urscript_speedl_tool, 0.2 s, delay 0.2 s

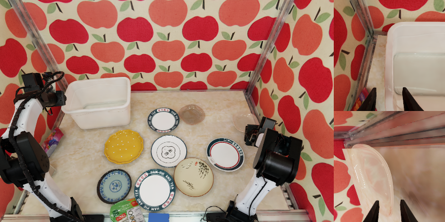R 412 826 550, 8 70 71, -8 71 -70, 32. L -510 640 621, -10 70 71, 99 0 14, 40. Camera 858, -1 76 64, 100 1 0

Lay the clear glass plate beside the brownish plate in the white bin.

speedl(in_tool([0.001, -0.007, 0.008, 0.00, 0.00, 0.00]), a=5) # right
rq_move(181) # right
speedl(in_tool([0.000, 0.000, 0.000, 0.00, 0.00, 0.00]), a=5) # left
rq_move(147) # left
